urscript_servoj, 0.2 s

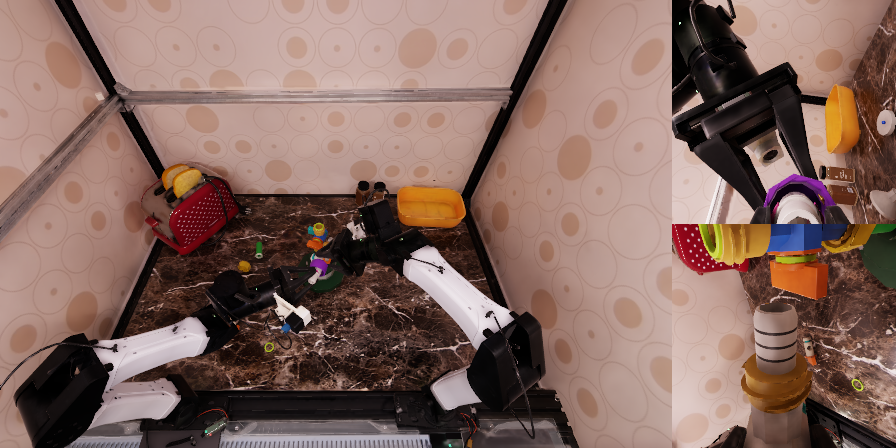R joints 34 83 73 -36 -35 65, 292 -34 244, 22 78 -58, -27 -53 -81, 31. L joints -43 71 28 44 23 82, 239 -1 245, 42 -91 1, -12 -7 -99, 26. Camera -131 -52 878, 64 -1 -77, -1 -100 1
servoj([0.5961, 1.4427, 1.2746, -0.6332, -0.6068, 1.1396]) # right
rq_move(167) # right
servoj([-0.7494, 1.2434, 0.4889, 0.7611, 0.4055, 1.4325]) # left
rq_move(181) # left

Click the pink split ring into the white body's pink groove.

servoj([0.6002, 1.4497, 1.2803, -0.6047, -0.6018, 1.1402]) # right
rq_move(196) # right
servoj([-0.7681, 1.2433, 0.4895, 0.7679, 0.4293, 1.4304]) # left
rq_move(190) # left
